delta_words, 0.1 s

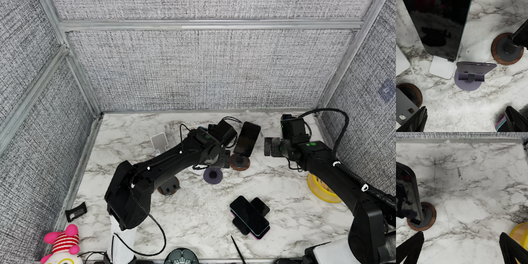R 306 717 534, 6 74 67, 100 -3 -5, 91. L 42 741 488, 6 90 43, 99 -1 -12, 91. Camera 896, 0 77 64, 100 1 0

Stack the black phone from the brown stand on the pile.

R left 24 up 9 away 10 tipaway 8 cw 9 tipleft 1 open 1 L left 15 up 35 away 33 tipaway 10 cw 8 tipright 1 open 1
